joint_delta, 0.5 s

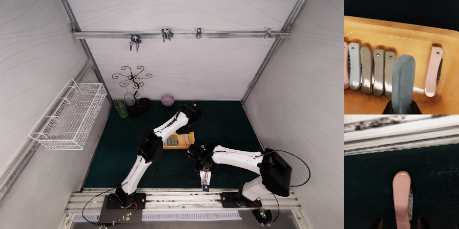R joints 55 89 54 -61 -1 -116, 127 -119 53, -7 -8 -99, 15 99 -9, 37. L joints -44 136 132 -82 -14 -53, 367 2 109, 21 13 -97, 16 -98 -9, 18. Camera -124 68 879, 64 -1 -77, -1 -100 0

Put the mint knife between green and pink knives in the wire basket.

R500500500500500500501 L501479482509495503496
